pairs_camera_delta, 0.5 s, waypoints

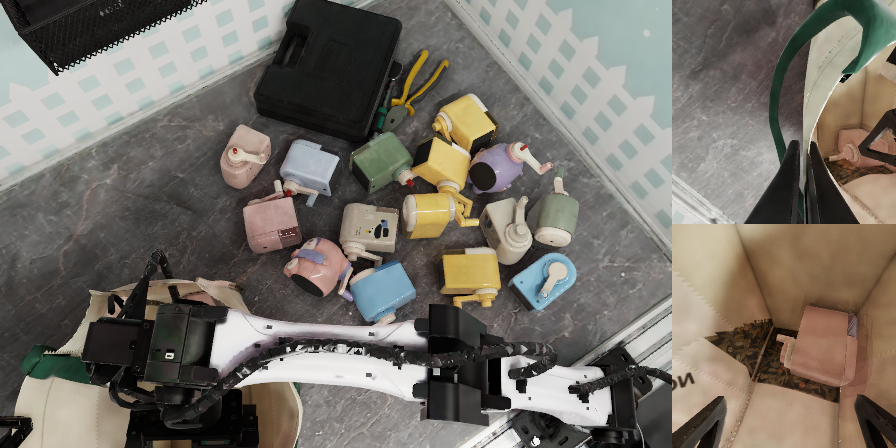R -166 280 638, -13 87 48, 98 5 19, 94. L -341 219 584, 31 -6 95, 94 -13 -32, 3. Camera 820, 0 -35 -94

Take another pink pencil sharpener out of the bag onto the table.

R: position x=+10 y=+6 z=+11 rotation rx=-6.7 ry=+4.8 rz=-1.7 grip=+1 | L: position x=+0 y=+0 z=+0 rotation rx=-0.3 ry=+0.1 rz=-0.2 grip=-3
